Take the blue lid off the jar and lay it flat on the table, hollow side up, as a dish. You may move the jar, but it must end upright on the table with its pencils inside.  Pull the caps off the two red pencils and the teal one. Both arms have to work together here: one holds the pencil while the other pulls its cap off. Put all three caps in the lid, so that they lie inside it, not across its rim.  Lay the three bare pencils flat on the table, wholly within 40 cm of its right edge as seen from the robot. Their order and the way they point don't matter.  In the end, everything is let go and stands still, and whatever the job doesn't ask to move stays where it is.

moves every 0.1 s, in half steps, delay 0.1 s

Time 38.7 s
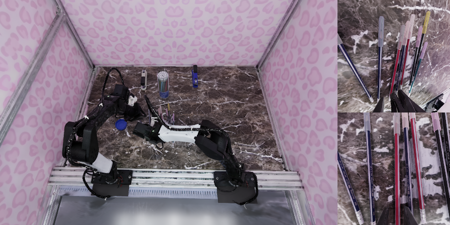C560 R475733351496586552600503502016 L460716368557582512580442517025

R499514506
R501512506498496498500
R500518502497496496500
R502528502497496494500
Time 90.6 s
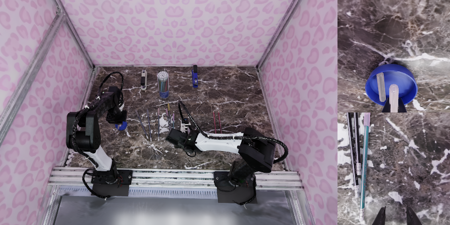C560 R510731340496587549600505500024 L425731366500600497600500496008

R466492502506512499500
R474494504506510499500
R470498505506508497500
R472496505506506499500
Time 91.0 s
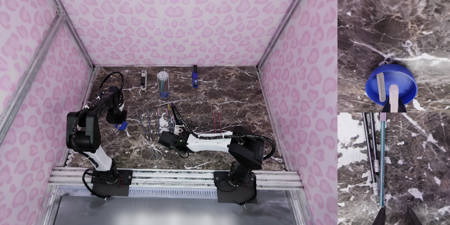C560 R503732339496587549600506498024 L425731366500600497600500496008

R477494506506506499500
R483492505506506499500
R483492507506506499500
R483492507506504499500
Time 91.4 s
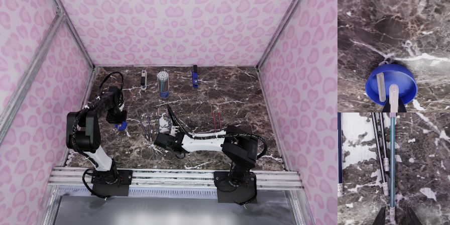C560 R499733338496587550600506497024 L425731366500600497600500496008

R485494507506504497500
R485494507506504497500
R491492506506504497500
R497488507506504499500
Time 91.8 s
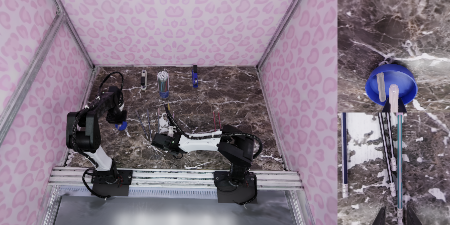C560 R496734338497587550600506497024 L425731366500600497600500496008

R501486506506504499500
R501486506506504497500
R501486506506504497500
R501486506506504497500
R501490506
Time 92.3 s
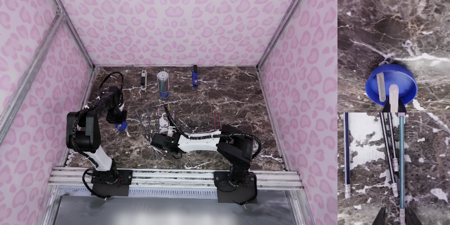C560 R496733339496586550600506496024 L425731366500600497600500496008

R503496504
hold
hold
hold
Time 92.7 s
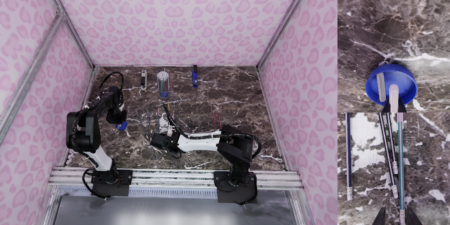C560 R496732339498585552600505495024 L425731366500600497600500496008

hold
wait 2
R500502500500500500494 L500502502502500500493
R502504502498500500494 L502504500504500501493
R507508503 L502506500506500501493
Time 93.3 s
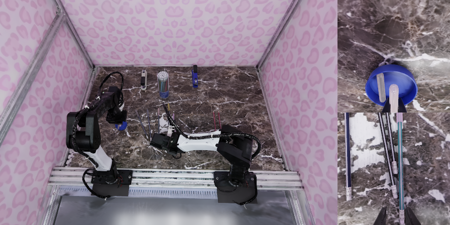C560 R496732339498585552600505495020 L425731366500600497600500496008

R509510507498502498500 L502508502508500501493
R511514504 L502516502504502501493
R513514504 L502522500498502500493
R513518504497502494500 L502526498494502501493
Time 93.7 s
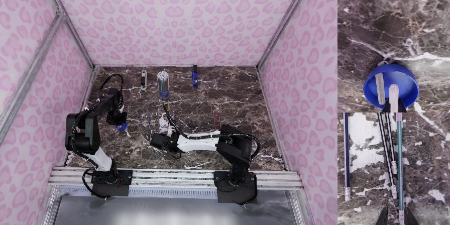C560 R496733339499586552600504495018 L425733365500600500600500496008

R514522502497502494500 L503532495490500502493
R516532499496502490500 L503534493488500502493
R518534499496502490500 L503530491488500502493
R516532499496502490500 L507522493492500501493
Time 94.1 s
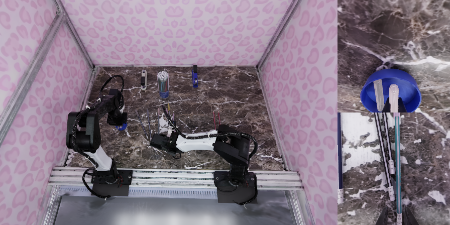C560 R497736339502586551600501495018 L425735365500600498600500496008

R516528499497502492500 L513516496494500501493
R514518502497502494500 L515514495494500501493
R512514502 L517514495494500501493
R510514500 L515514495494500501493
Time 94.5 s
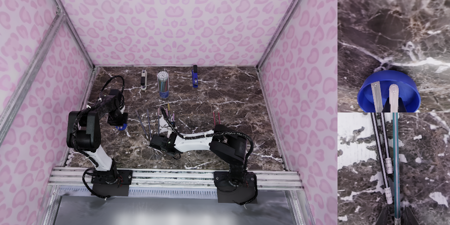C560 R498738339504586551600499495018 L425735365500600498600500496008

R510514500 L511514496494500501493
R510514500 L508514497494500501514
R510514500 L506514497494500501507
R510514498 L506514497494500501505
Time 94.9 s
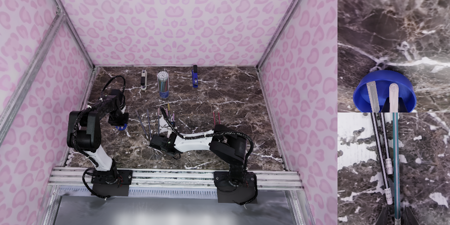C560 R497738340504586551600499495018 L426735365500600498600500496014

R510514498 L506514497494500501500
R511514496 L506510497
R511514494495500497500 L504504499
R511514494495500497500
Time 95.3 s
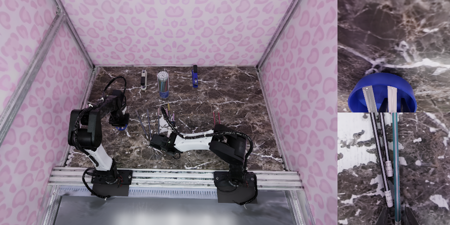C560 R497738340504586551600499494018 L427737364500600495600500496015

R511514492495500497500
R511512492495500497500
R511512492495500497500 L501492504502500500500
R511512492495500497500 L499484508506500499500
R511514492495500497500 L499482508506500499500
R511514492495500497482 L500478510508500499500
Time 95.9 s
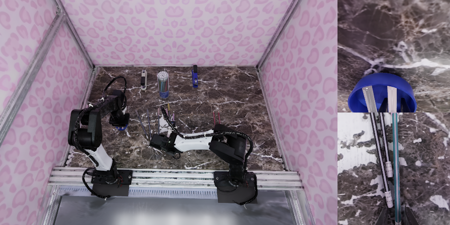C560 R497738340504586551600499494018 L427737364499600495600500496015

R511512492495500497482 L500472510512500500500
R515512491495498495494 L500466512514500500500
R515512491495498493500 L500462514516500499500
R515512491495498493495 L500464512514500498500
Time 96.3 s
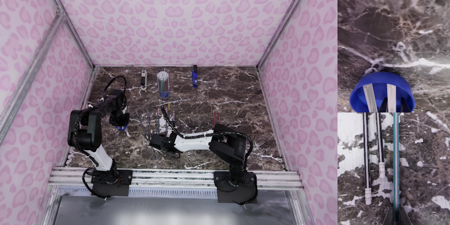C560 R497738341503586552600500493005 L427736365500600497600500496015

R515512491495498493495 L500470510512500498500
R515512491495498495495 L500474510510500498500
R514512489495498493495 L497476509510500498500
R515512491495498493495 L497476509510500498500
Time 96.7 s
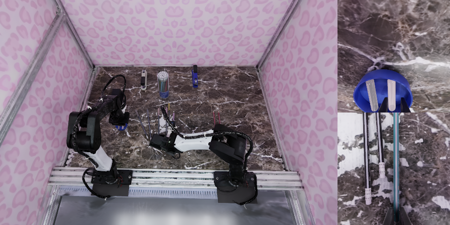C560 R497738341503586552600500493005 L427734365500600500600500496015

R515512491493498493495 L499476508510500498500
R515512491493498495495 L497478509508500499500
R515512491495498495495 L497478509508500499500
R515512491495498493495 L499482506506500499500
R515512491495498493495 L501488504
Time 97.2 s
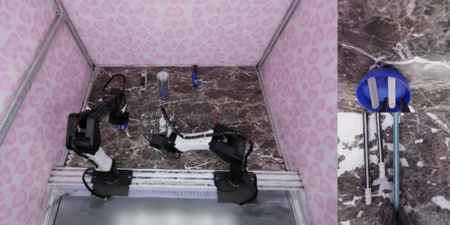C560 R497738341503585552600501493005 L427732366500600502600500496015

R515512491495498493495 L500494502
R515512491495498493495
R515512491495498493495
R515512491495498493495
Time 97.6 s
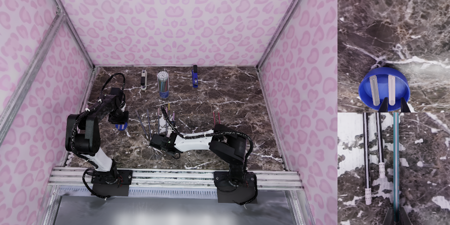C560 R497738341503585552600501493005 L427731366500600503600500496015

R515512491495498493495
R515512491495498493495
R515512491495498493495
R514512489493498493495
R514512489493498493495
R515512491495498493495
R513510492495498495495
R511508494495498495495
R507504495497498496495
R504500497498500498495
R500492500500500502495
R496486501501500504495
R492474501501500508495
R490460502504498513495
R487442504505498519495 L502500500
R483424505508498523495 L506498499502500498500
R471406511513498528495 L520492501502496488509
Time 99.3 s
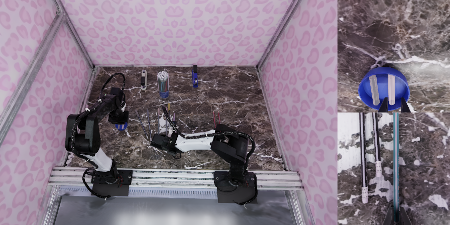C560 R498737340502586551600502493005 L428731366500600503600500496015

R466396514516498532495 L537484502503492479509
R466402514514492532495 L558472504503488467505
R466414514511488531495 L574462506503484459500
R468430514509480527495 L586456506504482453500
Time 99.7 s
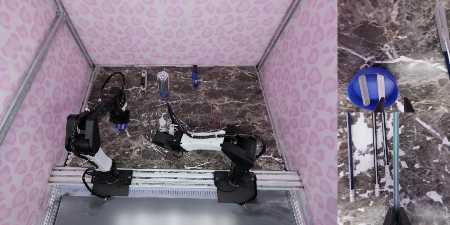C560 R497730341494585552599510494005 L432730367510599504600490498024

R464440514507476527495 L592454505503482449500
R460442513505472528495 L594454504501480447500
R454438514505470530495 L595452508503480447500
R450436515507468531495 L597450512505480446500
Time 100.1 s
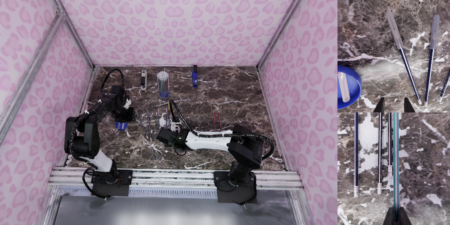C560 R497728341486587548599515502005 L444725367531595506595468505024

R449436513508468533495 L595450512505480444500
R449436513507468531495 L593454509503480447500
R449434513509470531495 L582462504502482451500
R452432514511474529495 L570468504501484457500
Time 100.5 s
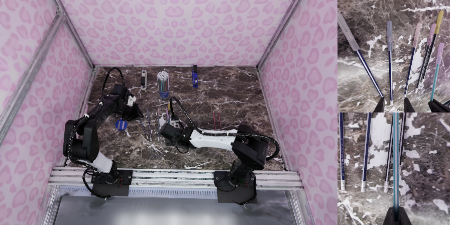C560 R495728341475587542597521513005 L457718369552585512584447512024

R455434512513478528495 L558470506502486463500
R460434513513484526495 L550474508503488469500
R462434513512486524495 L544476507502490473500
R462434515514488524495 L537478504502492475500
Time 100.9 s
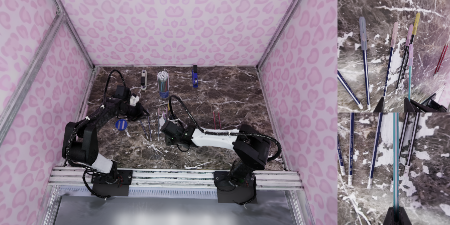C560 R494728341469587537595525520005 L465715369563576515574435517024

R464432516514490524495 L531480503503494479500
R464432516516492524495 L525484502503496481500
R466434516516494524495 L525484502503496483500
R470442515514496520495 L524486500503496483500
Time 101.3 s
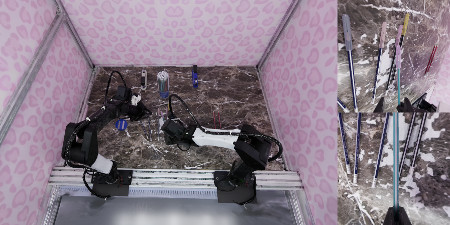C560 R492726342464586537593529524005 L468713370568571517569430519024

R477460510508496513495 L526486500503496483500
R487482504505498505495 L520486499504498487500
R490490504 L516488499502498489500
R492490503 L510490498503498491500
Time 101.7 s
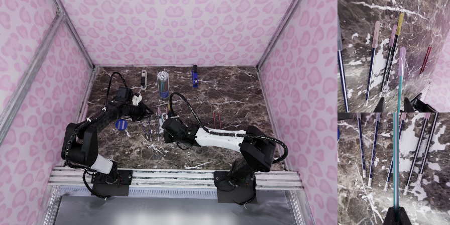C560 R490721343458582540591533526005 L470713371571568518565427520024

R495492505 L510492498503500493500
R498496502 L508492497503500493500
L508494497503500493500
R502504500 L506494497
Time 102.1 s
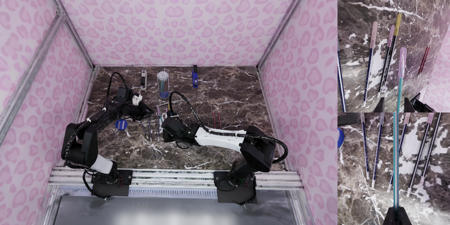C560 R489719344457581541590534527005 L471712371572567519564426520024

R502504500 L504496499
R502504500 L502498500
R502504500 L502500500
R502502500
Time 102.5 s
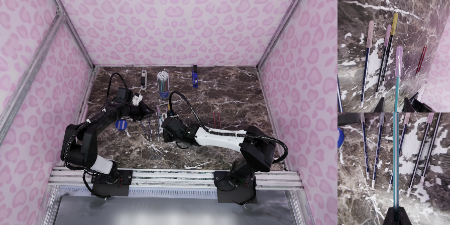C560 R489719344457581541590534527005 L472711370573565520562424519024

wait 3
L501504508
L505506515
R502504500 L516512536
L527520552
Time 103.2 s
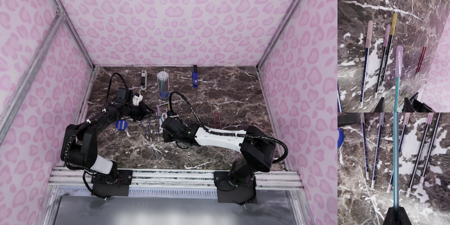C560 R489719344458581541590534527005 L472712371573565520562424519024

L537528561
L540530556
L534526543
L524522536505496503500
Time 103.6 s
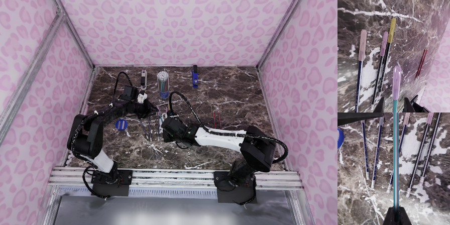C560 R489719344458581541590534527005 L478716376574565517562424520024

L513512530505494503500
L505508528505494503500
L500506524503496504500
L498508523503496504500
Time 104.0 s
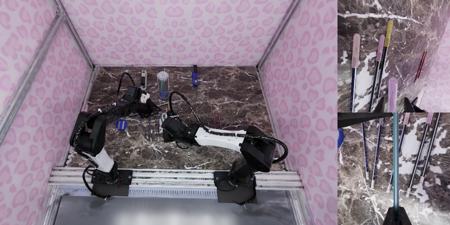C560 R489719344458581541590534527005 L480717378575564518561423519024

L497508521501496506500
L497508521501496506500
L499508516501496504477
L497506509500498502477
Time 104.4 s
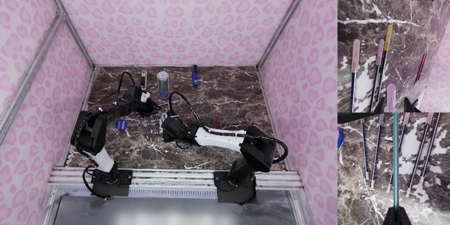C560 R489719344458581541590534527005 L480718380574565519562424519016

L498502502500500500492
L498500502500500500493
L500500502500500500493
hold
R501500494
R500500490 L498498502
R505498481 L499498504
R507498472 L499498506
R509498460 L499498506
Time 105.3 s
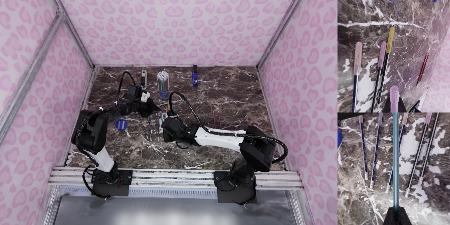C560 R489720344458581541591533526005 L480719380573566519563425518008

R512496451 L497496509
R513494447 L497494509
R515492445 L497494509
R517492442 L499494506
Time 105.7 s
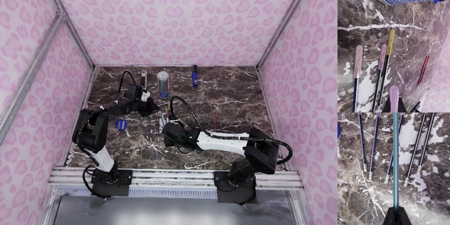C560 R491720338460581542591532526005 L480719381572566520564425518008

R518492440 L499496504
R533496458 L496498503
R554498481502508498495 L494504501
R574502508503512493495 L481508495495504505493
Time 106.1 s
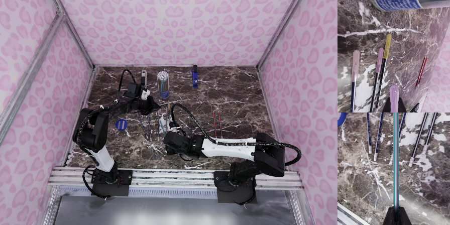C560 R493720328457582538590534529005 L480718383573566521563424518008

R585504524504514489495 L468508489496506511493
R597510534504516487495 L445512477493510521493
R599512536506512485495 L430518467493514532493
R599512532505508483495 L416522459492516538493
